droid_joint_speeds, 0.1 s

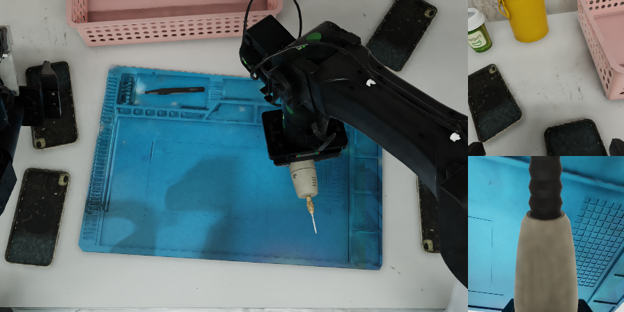R joints 36 111 83 -70 -1 28, 260 -102 79, -10 -5 -99, 15 -99 3, 35. L joints -2 87 26 33 -7 6, 389 311 99, 88 10 -46, 4 -99 -15, 87. Camera -5 -6 859, 32 0 -95, 0 -100 0

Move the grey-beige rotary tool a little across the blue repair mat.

[-0.12, -0.07, -0.08, 0.04, -0.04, 0.61, 1.00, 0.00, 0.00, 0.00, 0.00, 0.00, 0.00, 0.00]
